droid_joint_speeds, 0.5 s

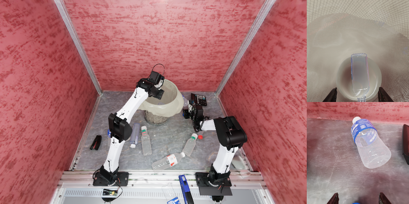R joints 10 110 47 35 -3 1, 480 -215 72, 86 18 -47, 20 -98 -1, 44. L joints -30 128 138 -62 0 1, 486 22 244, 53 -31 -79, -51 -86 -1, 48. Camera -117 63 882, 64 -1 -77, 0 -100 1

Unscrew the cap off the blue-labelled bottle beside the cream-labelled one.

[-0.24, -0.38, 0.00, -0.43, -0.55, -0.25, 0.51, 0.18, -0.18, 0.13, -0.30, 0.26, 0.08, 0.47]
